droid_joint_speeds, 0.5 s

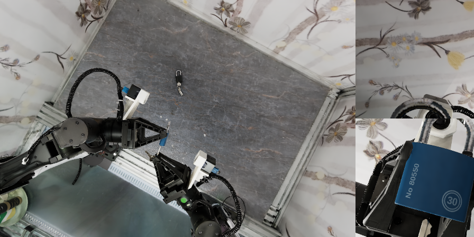R joints 66 57 51 17 1 69, 145 31 421, 40 90 17, 38 1 -93, 17. L joints -35 52 59 -5 29 -86, 207 54 429, 43 -90 1, -12 -4 99, 37. Camera 234 31 920, 5 2 -100, 48 -87 1

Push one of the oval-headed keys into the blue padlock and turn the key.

[-0.02, 0.01, 0.00, 0.01, -0.02, 0.00, 1.00, 0.00, 0.00, 0.00, 0.00, 0.00, 0.00, 0.74]
